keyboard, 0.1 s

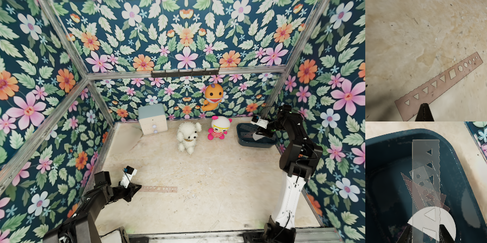R 457 730 593, -32 85 42, 49 -23 84, 30. L -246 777 274, 59 67 45, 79 -38 -47, 0. Camera 824, -2 73 69, 100 3 0

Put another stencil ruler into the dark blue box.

R> f4 x30
